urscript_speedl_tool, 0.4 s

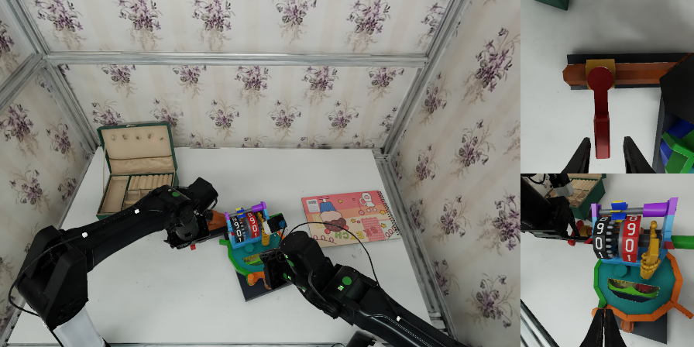R 22 690 324, -55 62 56, 82 25 52, 0. L -179 777 412, -4 98 19, 94 -3 34, 30. Camera 867, 1 76 65, 100 -2 0

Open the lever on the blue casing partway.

speedl(in_tool([0.000, 0.000, 0.000, 0.00, 0.00, 0.00]), a=5) # right
rq_move(255) # right
speedl(in_tool([0.000, -0.001, 0.000, -0.01, 0.00, 0.01]), a=5) # left
rq_move(212) # left
